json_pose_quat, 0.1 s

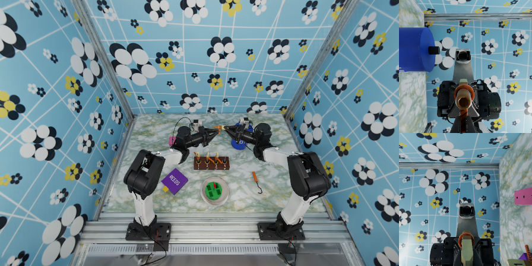R 434 -71 234, 46 89 0, 0 0 -100, 8. L 412 -20 234, 39 -92 2, -2 2 100, 6. Camera -116 65 884, 62 0 -78, 0 -100 -1
{"right": {"position": [0.434, -0.071, 0.234], "rotation": [0.686, -0.687, 0.168, -0.169], "gripper": 0.008}, "left": {"position": [0.412, -0.020, 0.234], "rotation": [0.700, 0.685, 0.137, 0.147], "gripper": 0.006}}

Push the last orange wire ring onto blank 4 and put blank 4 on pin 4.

{"right": {"position": [0.432, -0.068, 0.234], "rotation": [0.688, -0.689, 0.163, -0.162], "gripper": 0.000}, "left": {"position": [0.410, -0.029, 0.236], "rotation": [0.703, 0.685, 0.135, 0.139], "gripper": 0.000}}
